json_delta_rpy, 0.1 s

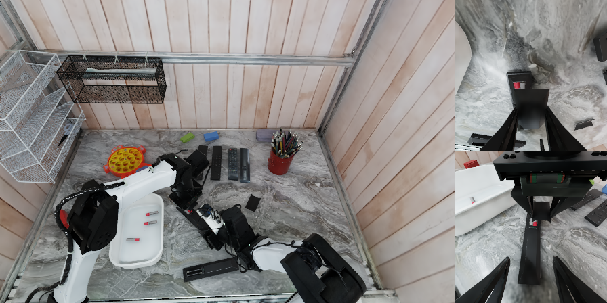R 273 -48 56, 52 64 -56, 80 -60 6, 66. L 353 20 52, 6 -7 -100, 75 -66 10, 40. Camera -86 -97 879, 64 -1 -77, 2 -100 3

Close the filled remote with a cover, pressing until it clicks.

{"right": {"position": {"x": 0.3, "y": -0.4, "z": 0.1}}, "left": {"position": {"x": -0.5, "y": 0.2, "z": 0.0}, "grip": 0.36}}
